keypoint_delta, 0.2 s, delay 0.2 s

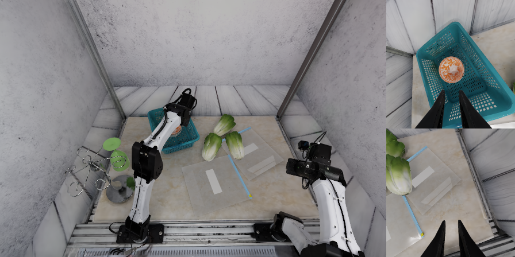R 454 683 368, 14 82 55, 97 0 -25, 24. L -85 666 653, -22 76 61, 93 36 -11, 23. Camera 878, 0 75 66, 100 0 0

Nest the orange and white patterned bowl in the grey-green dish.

R500500500504500499495500501 L499510499500505493492500495
